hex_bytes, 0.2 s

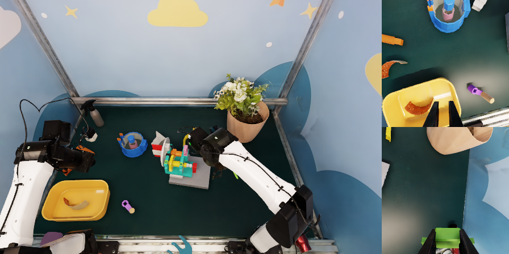R 164 657 392, 52 74 43, 78 -62 10, 29. L -370 668 375, 11 91 40, 96 0 -26, 14. Camera 898, 0 77 63, 100 0 0

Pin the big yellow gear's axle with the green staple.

85D76B7678028E688FFFF800800800800800800DB2
